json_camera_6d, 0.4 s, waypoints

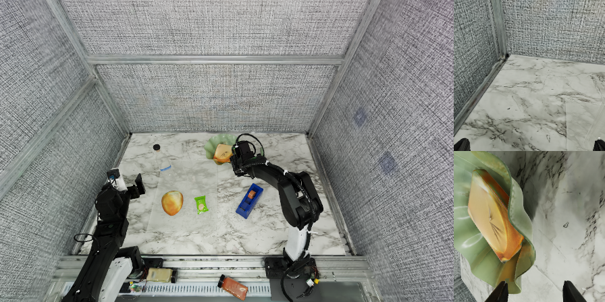R 41 68 973, -27 6 96, 33 94 3, 42. L -414 116 802, -20 -60 78, 98 -16 13, 93. Camera 885, 0 -64 -77
{"right": {"position": [0.041, 0.068, 0.973], "rotation": [0.905, -0.322, 0.279, 0.327, 0.945, 0.031], "gripper": 0.042}, "left": {"position": [-0.414, 0.116, 0.802], "rotation": [-0.046, -0.787, -0.615, 0.978, -0.162, 0.134], "gripper": 0.093}}

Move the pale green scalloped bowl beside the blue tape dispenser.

{"right": {"position": [0.041, 0.065, 0.974], "rotation": [0.905, -0.323, 0.279, 0.325, 0.945, 0.040], "gripper": 0.036}, "left": {"position": [-0.414, 0.117, 0.805], "rotation": [-0.048, -0.792, -0.608, 0.978, -0.161, 0.132], "gripper": 0.094}}
